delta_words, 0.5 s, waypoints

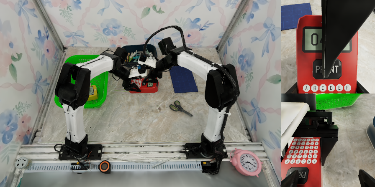R 41 685 559, -67 74 9, 13 0 99, 89. L 4 723 514, 73 67 -13, -14 -4 -99, 71. Camera 842, 1 84 53, 100 -1 0

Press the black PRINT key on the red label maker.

R right 36 up 47 near 15 cw 1 close 8 L right 7 up 9 away 1 tipaway 1 cw 1 tipright 4 close 11
